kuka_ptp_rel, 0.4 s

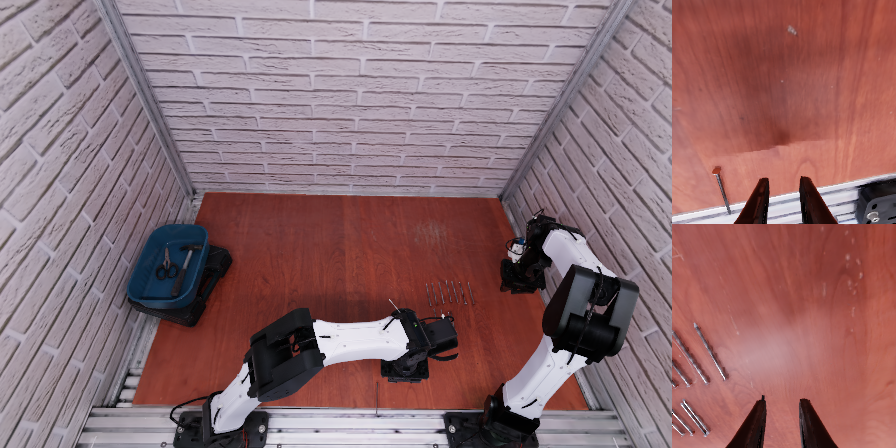R joints -21 108 83 -65 -1 -6, 327 -432 76, -1 1 -100, -27 -96 0, 22. L joints -73 121 93 -56 4 -69, 110 -111 46, -4 -13 -99, -8 -99 14, 21. Camera -106 74 887, 63 -2 -78, 0 -100 3

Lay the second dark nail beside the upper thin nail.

R: GRIP(21.9)
L: PTP_REL {A1 -2.26, A2 -4.36, A3 -7.17, A4 -0.40, A5 -1.59, A6 -1.13}
L: GRIP(21.9)
